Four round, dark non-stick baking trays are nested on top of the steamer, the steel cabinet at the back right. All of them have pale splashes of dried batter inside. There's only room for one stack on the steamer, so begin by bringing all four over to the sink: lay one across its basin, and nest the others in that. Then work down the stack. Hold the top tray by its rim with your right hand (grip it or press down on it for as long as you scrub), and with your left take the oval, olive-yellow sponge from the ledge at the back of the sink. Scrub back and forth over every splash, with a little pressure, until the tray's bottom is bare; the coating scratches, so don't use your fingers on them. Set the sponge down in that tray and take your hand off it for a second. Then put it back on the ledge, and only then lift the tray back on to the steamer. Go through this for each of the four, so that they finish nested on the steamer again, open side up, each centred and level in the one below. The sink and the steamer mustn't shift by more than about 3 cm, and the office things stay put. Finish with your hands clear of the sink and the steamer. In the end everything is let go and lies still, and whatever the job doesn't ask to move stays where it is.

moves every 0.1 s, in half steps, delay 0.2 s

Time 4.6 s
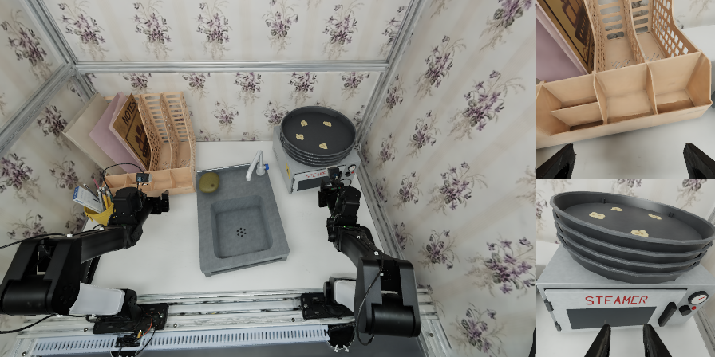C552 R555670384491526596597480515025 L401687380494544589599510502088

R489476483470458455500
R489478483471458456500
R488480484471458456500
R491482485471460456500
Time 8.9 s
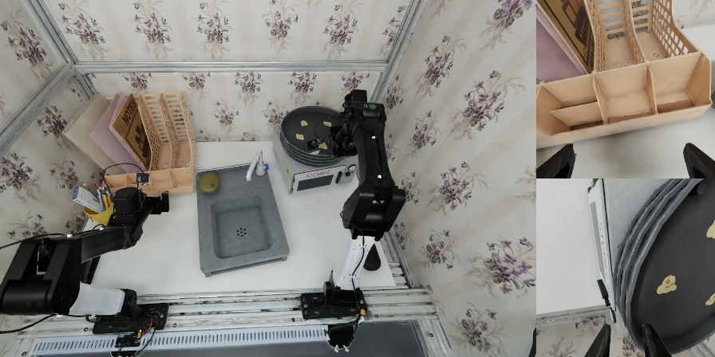C552 R560654398492592538480461590025 L401687380494545589599510502088

R504516515504498505500
R503522513
R501522512
R501524512
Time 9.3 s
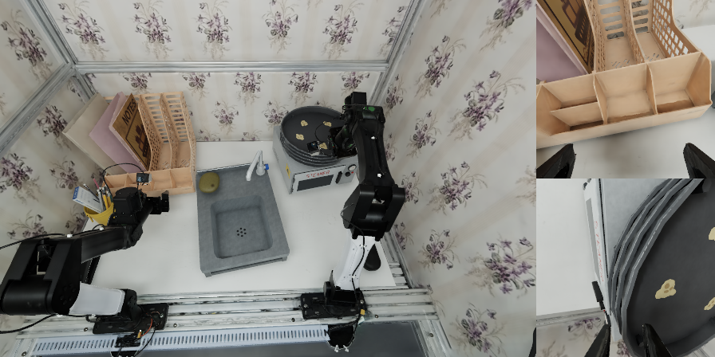C552 R560656400491592539478460589025 L401687380494545589599510502088

R501524512
R501520512
R502516509
R502512506
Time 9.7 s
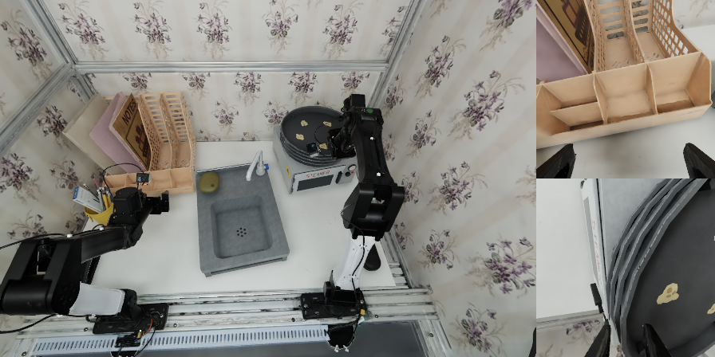C552 R560658401491591539478460589025 L401687380494545589599510502088

R500510503
R501510502
R501510502
R501508502
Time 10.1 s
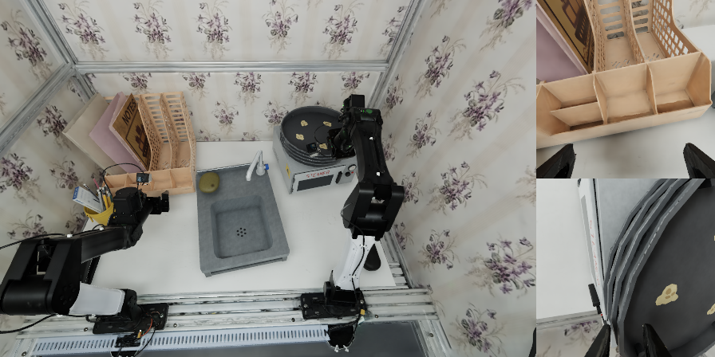C552 R560659402491591540478459589025 L401687380494545589599510502088

R501504502
hold
hold
hold
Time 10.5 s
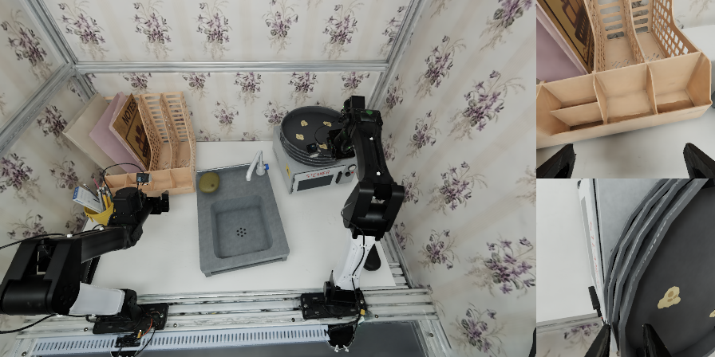C552 R560660402490591540479459589025 L401687380494545589599510502088

hold
R502500499500500500475
R502500499500500500475
R502500499500500500491
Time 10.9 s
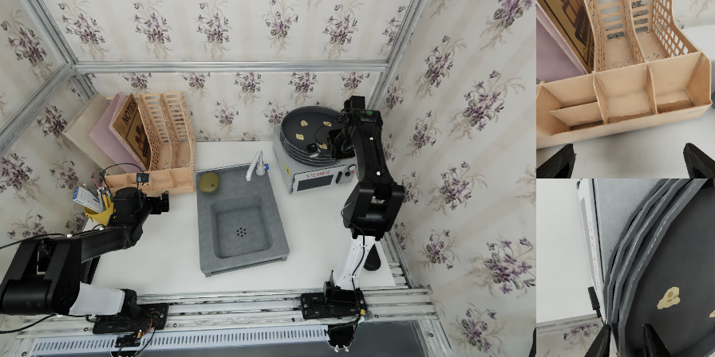C552 R560660402490591540479459589009 L401687380494545589599510502088

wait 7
R500490503
R499484506503500498496
R498470507506500498496
R495458509506500498496
R495436506513502500496
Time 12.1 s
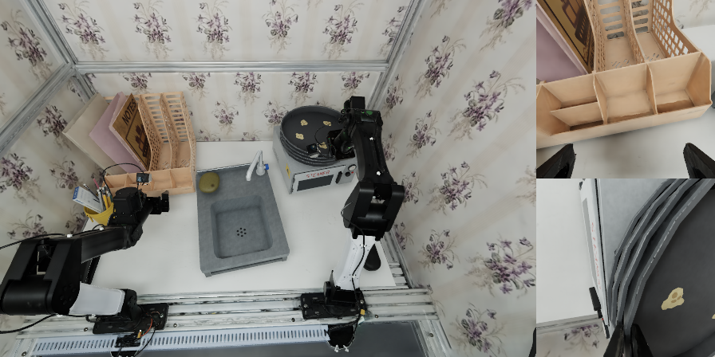C552 R560660402489592539478460589005 L401687380494545589599510502088

R492418503521502501496
R481414479525498503495
R464414454525492503495
R464416454525492503496
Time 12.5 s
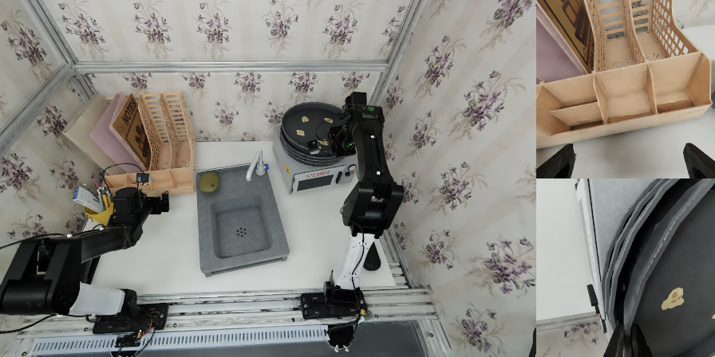C552 R560656402489591540480459589005 L401687380494545589599510502088

R455422449525490503496
R443438446521486504495
R436456433515484503495
R448458452515488503495
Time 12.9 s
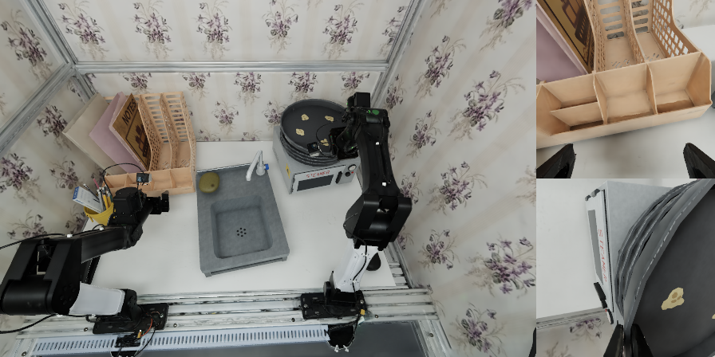C552 R555651391488590543478456587005 L401687380494545589599510502088

R449454454517488502495
R450454448517488502495
R441458434516486501495
R454456450517490502495
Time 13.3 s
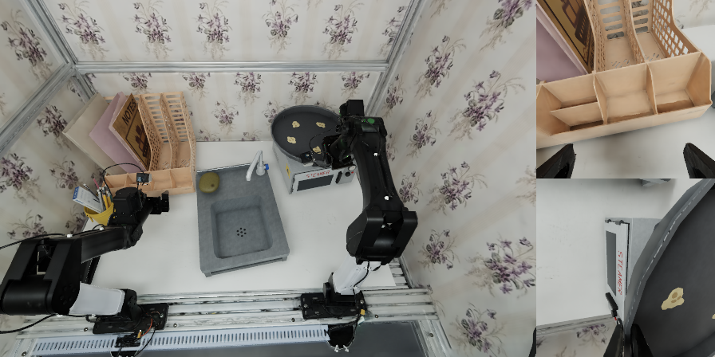C552 R549651383485590541474456586005 L401687380494545589599510502088

R458456449517490499495
R459462443516492501495
R450470430512490499495
R460468448513492500495
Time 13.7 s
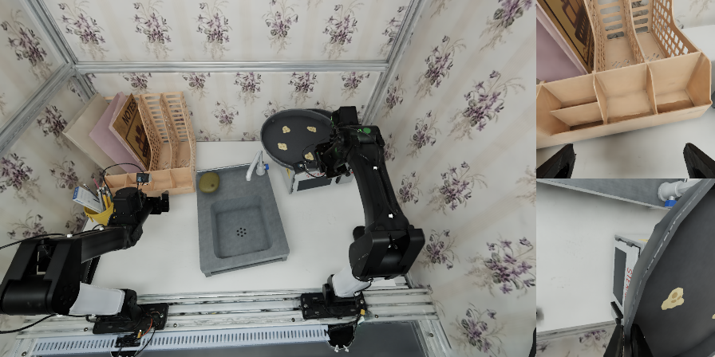C552 R541650372482589541469455584005 L401687380494545589599510502088

R463466445513492500495
R463470443513494500495
R454474427510492500495
R464472444510494500495
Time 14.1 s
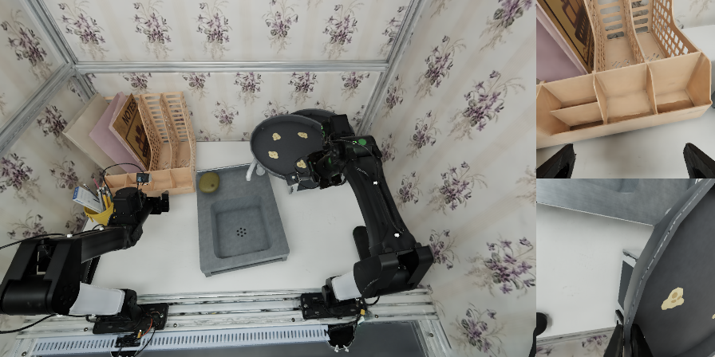C552 R534649363481589541465455582005 L401687380494545589599510502088

R469470443510494500496
R467476442510496500496
R458480426509494498495
R469476441508494501495
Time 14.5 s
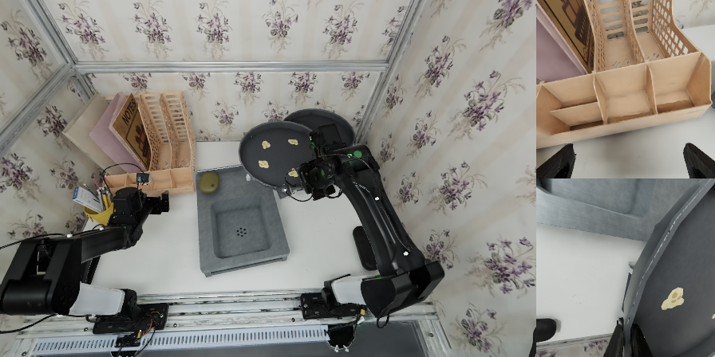C552 R529648355479589540461455580005 L401687380494545589599510502088

R474474444510498503495
R474478444510498503495
R460480429508496501495
R470478445510496503495
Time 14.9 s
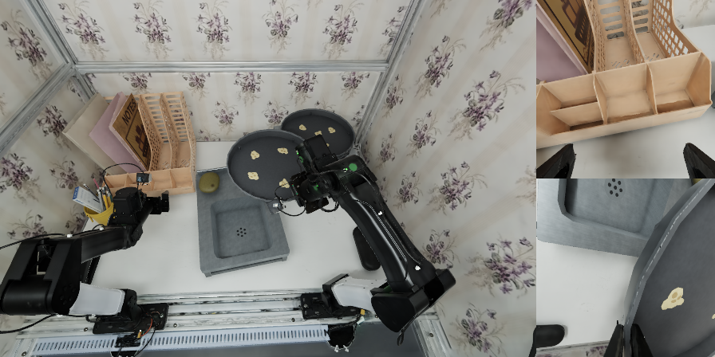C552 R523648345478590539457455578005 L401687380494545589599510502088

R475476448510500503495
R477480447510502503495
R467480435510500503495
R476480450510500503495
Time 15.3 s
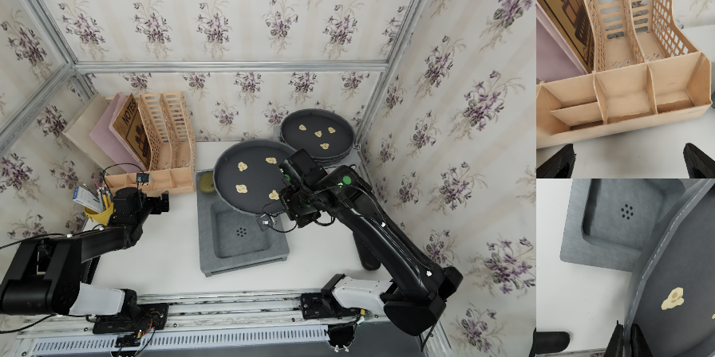C552 R516648335477590537452456576005 L401687380494545589599510502088

R480478455510502503495
R479478453511504504495
R469476441511500504495
R475474458511502507495
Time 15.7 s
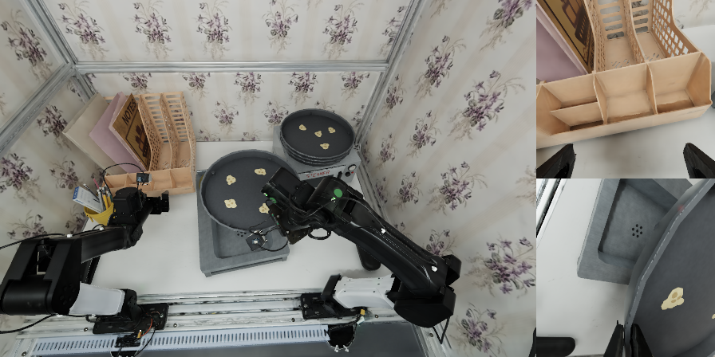C552 R510648324476591534447458574005 L401687380494545589599510502088

R475476464511504507495
R469476461512506509495
R458476446512500509495
R468474462510500510495
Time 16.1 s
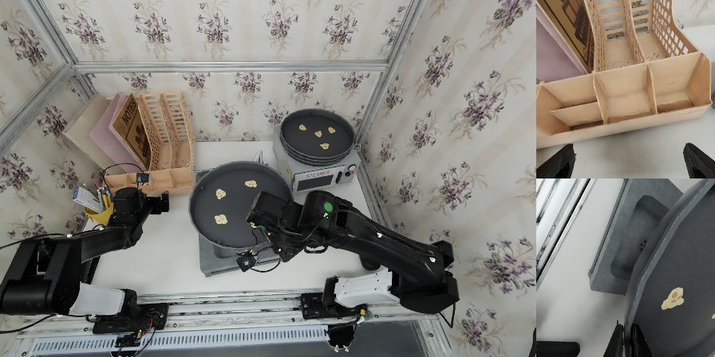C552 R503649312475591532442459571005 L401687380494545589599510502088

R476496478509506508495
R479516483509510508495
R474536477511508507495
R474556482508506507495
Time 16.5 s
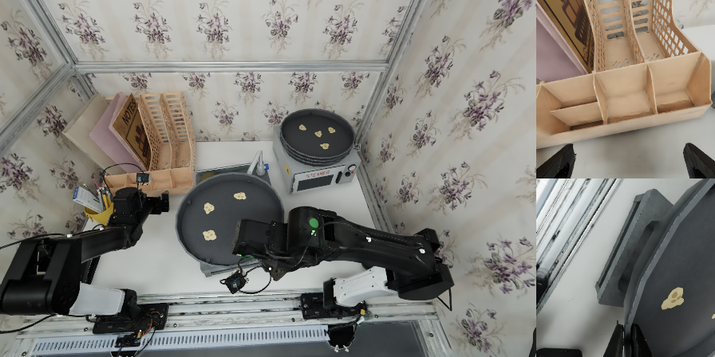C552 R500651306475592531441460571005 L401687380494545589599510502088

R473560498509508511495
R477558510510510513495
R477532510509508515495
R476516511510506520495
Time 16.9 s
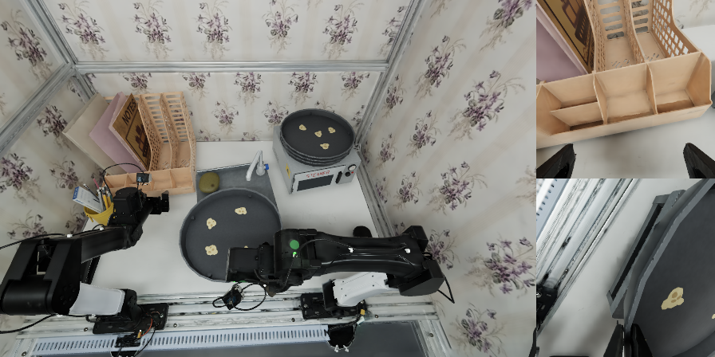C552 R499668302483594530440466573005 L401687380494545589599510502088

R475508510510504520495
R480510510511502517495
R483506511509502515495
R483500511509500515495
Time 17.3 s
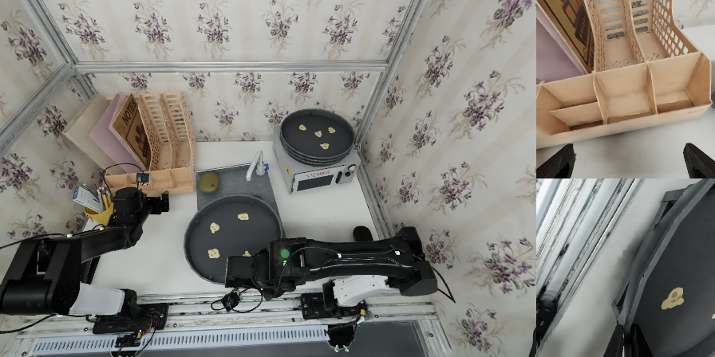C552 R498675302482594530443465574005 L401687380494545589599510502088

R483494511509500515495
R485492509509500515495
R486492508508500514495
R486492508510500513495
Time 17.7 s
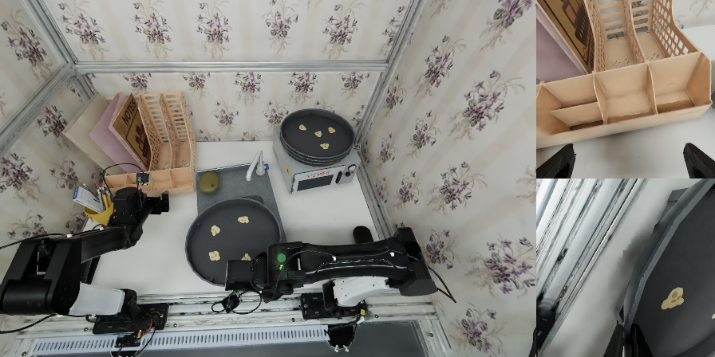C552 R498678302481594530443465575005 L401687380494545589599510502088

R488492507510500513495
R488486507510500513495
R489482509510500513495
R489478509510500513495
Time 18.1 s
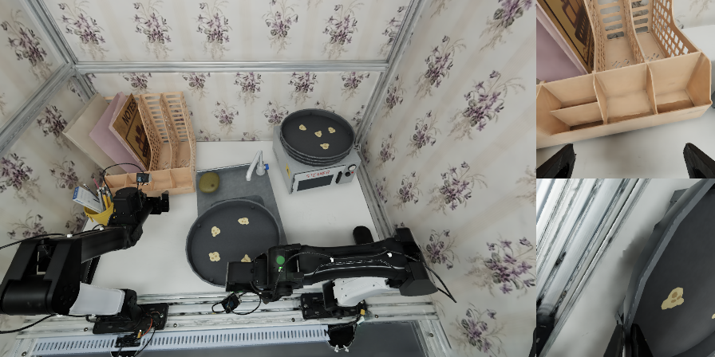C552 R497681302481593530444465575005 L401687380494545589599510502088

R489476509509500511495
R492476509510498510495
R492476509510498510495
R492476509510498510495
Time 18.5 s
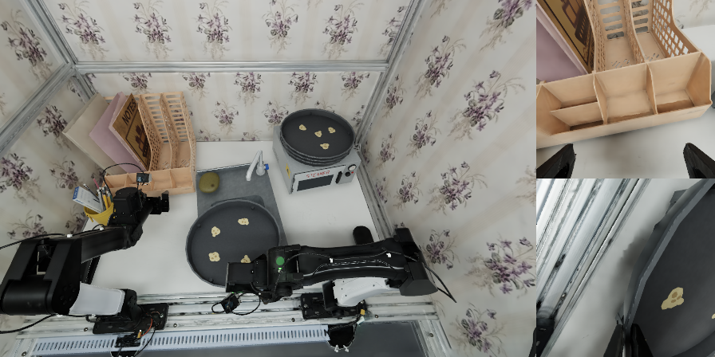C552 R497680302480593531445464575005 L401687380494545589599510502088

R492482509509500508495
R492488506506500505495
R492492503
R496494501
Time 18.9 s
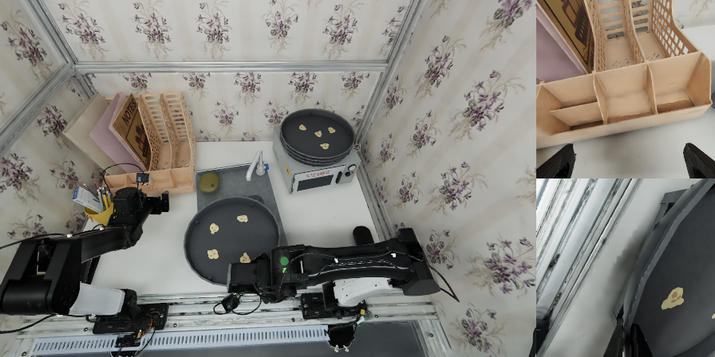C552 R497679303477591534446459573005 L401687380494545589599510502088

R494494499
R496496498
R497498500
hold
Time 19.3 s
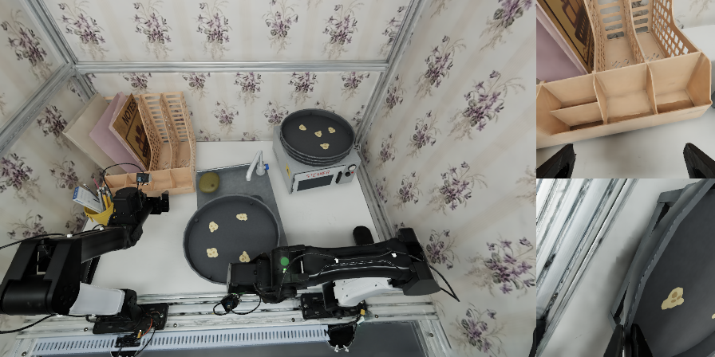C552 R496678303476591535446458573005 L401687380494545589599510502088

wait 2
R503506508
R505510516496500498495
R511520530
R516528541494498495495
R519536538494496495496
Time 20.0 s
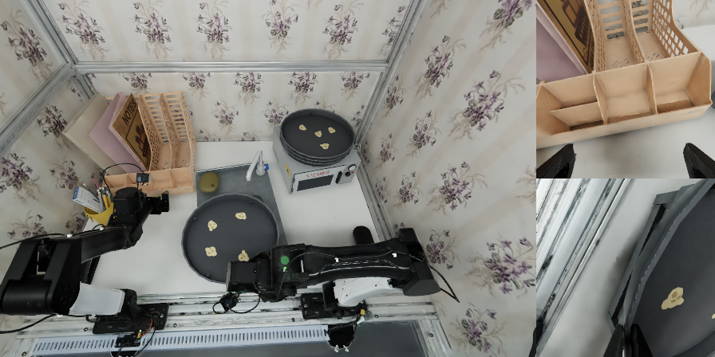C552 R496678305476591535448458574005 L401687380494545589599510502088

R516536528492492493496
R509532518492490496496
R505524506493490498495
R503524500493490498495
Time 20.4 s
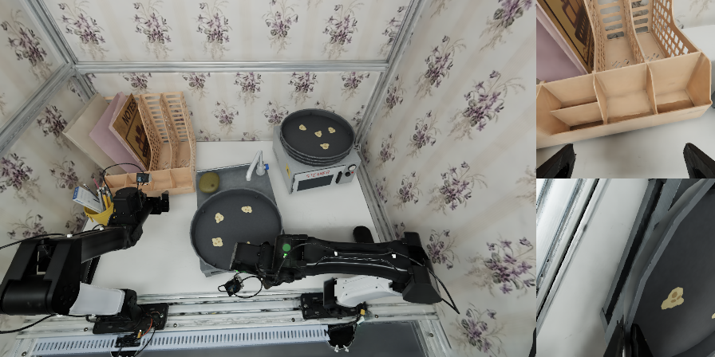C552 R498681313479592534448460575005 L401687380494545589599510502088

R504528495494492499496
R505530496493494498495
R506532495493496498496
R504530495493496501495
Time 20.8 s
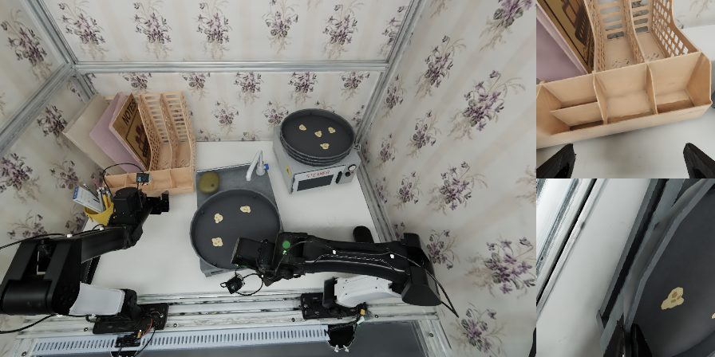C552 R498684313479592534446460574005 L401687380494545589599510502088

R502532493494496499495
R504528492494496499495
R504520492494498499495
R502516493494498499495
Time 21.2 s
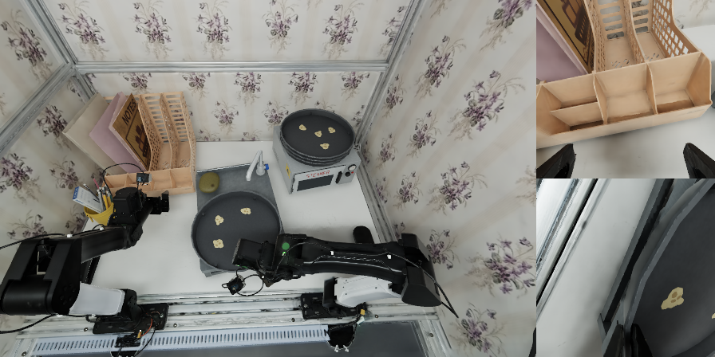C552 R498686314479592533446460574005 L401687380494545589599510502088

R505516494494498499495
R505516494493498498495
R507516492493498498495
R507514492493498498495
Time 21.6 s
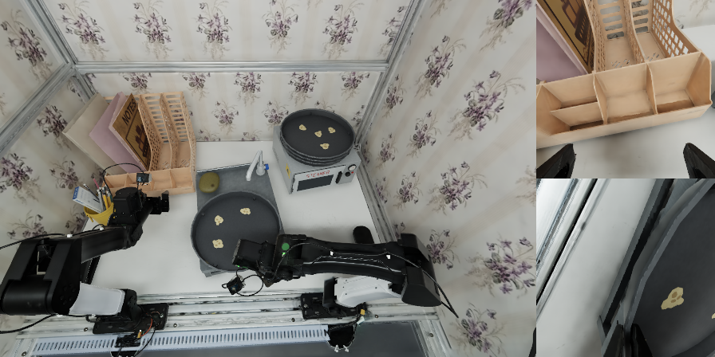C552 R498686314478592533446460574005 L401687380494545589599510502088

R505510494
R508508494
R508508494
R509506495
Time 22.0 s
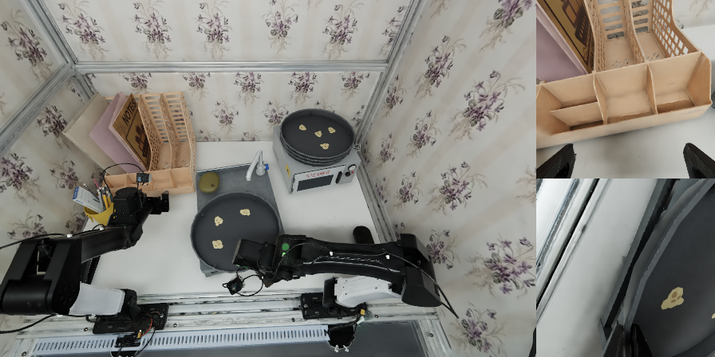C552 R498687314477592532446460574005 L401687380494545589599510502088

R509506495
R508506494
R508506494
R508506494
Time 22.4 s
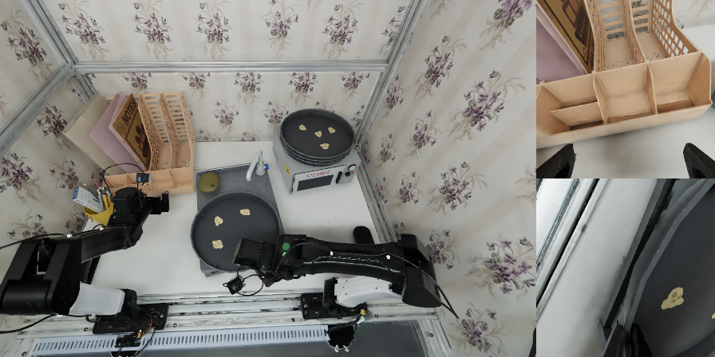C552 R498687313477592532446461574005 L401687380494545589599510502088

R508506494
R508506494
R506506495
R506506495
R505504496
R505504496
R504504499
R504504499
R503504498
R503502498
R503502498
R503502500502500499520
R503502500502500499520
R498498504503500500516
R486490511505502506500
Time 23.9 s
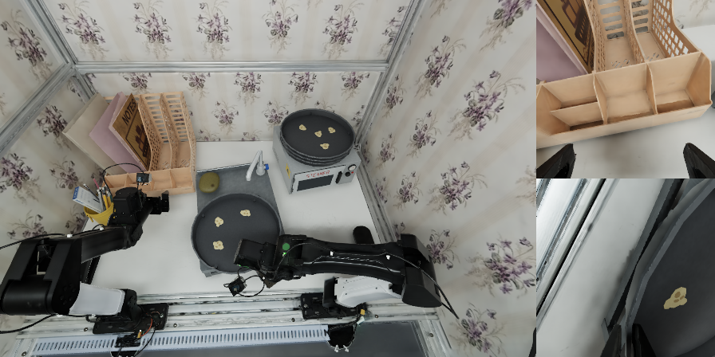C552 R501689312481594529444465575023 L401687380494545589599510502088

R485488509506502508500
R485490509506500508500
R490468500505500506500
R497446492505502506500
R512410480506502508500
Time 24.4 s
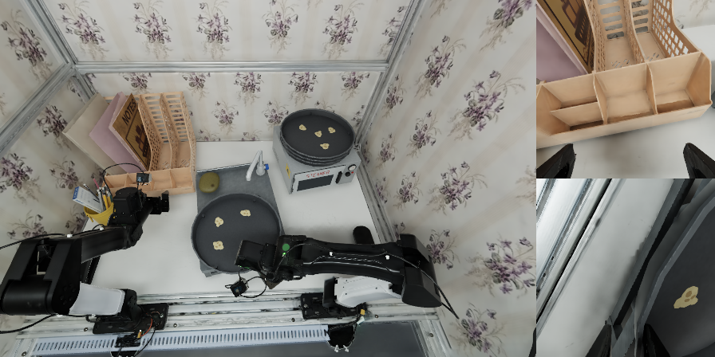C552 R500689312481594529444465575024 L401687380494545589599510502088

R529386469509502508500
R534412479506504505500
R533452490504508499500
R530492502502510493500
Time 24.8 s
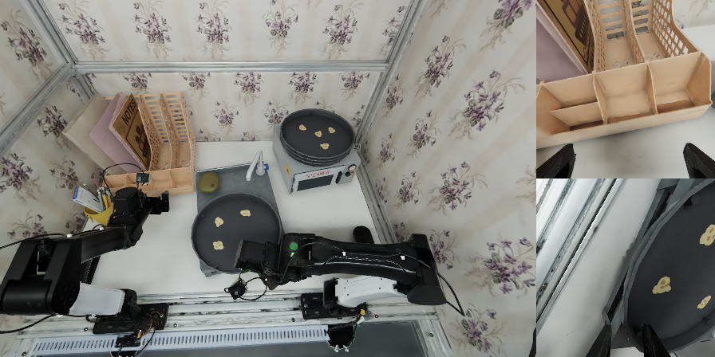C552 R500674308473591531444459572024 L401687380494545589599510502088

R521500504502508493500
R511498504503506498500
R507496502
R504496502
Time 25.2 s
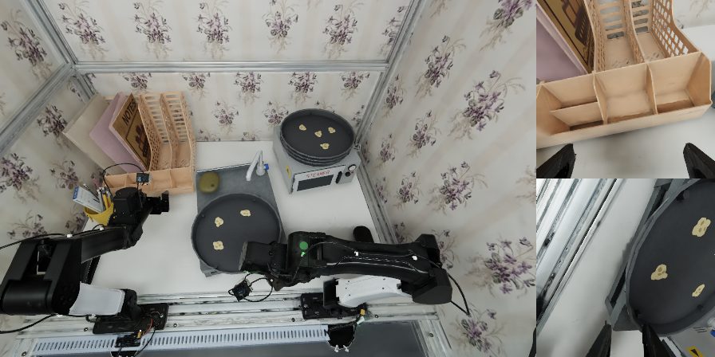C552 R503673308477592532444460573024 L401687380494545589599510502088

hold
hold
hold
hold
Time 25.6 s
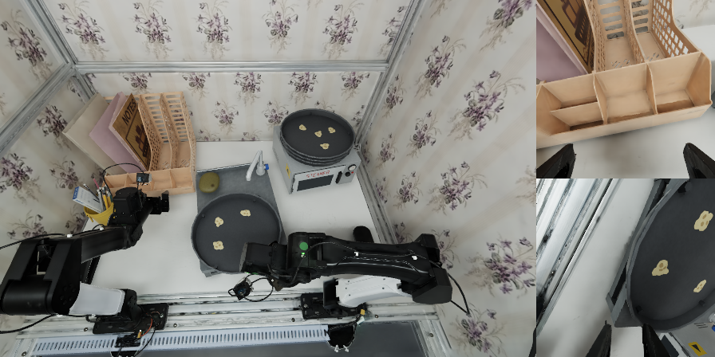C552 R504673308478592534446460574024 L401687380494545589599510502088

hold
hold
hold
hold
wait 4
